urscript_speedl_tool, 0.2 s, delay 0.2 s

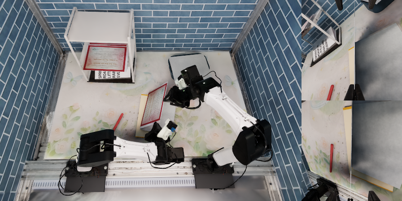R 102 779 402, -58 81 11, 79 59 -13, 40. L 40 831 302, -5 34 94, 79 59 -17, 2. Camera 963, 2 89 46, 100 -2 0

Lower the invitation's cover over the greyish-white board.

speedl(in_tool([0.002, 0.000, -0.001, 0.02, 0.00, 0.02]), a=5) # right
rq_move(146) # right
speedl(in_tool([0.000, 0.000, 0.000, 0.00, 0.00, 0.00]), a=5) # left
rq_move(255) # left
